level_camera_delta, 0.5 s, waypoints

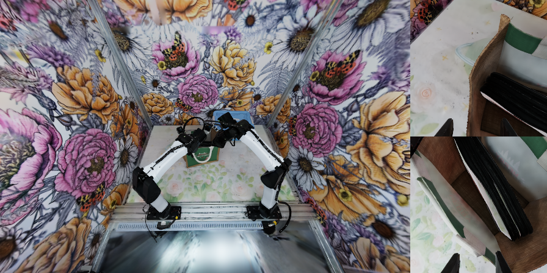R 55 608 469, -50 83 25, 45 0 89, 32. L -141 639 475, -43 69 59, 83 5 55, 43. Camera 882, 0 76 65, 100 0 0

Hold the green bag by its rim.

R500500500500500500499 L495504503503500498479
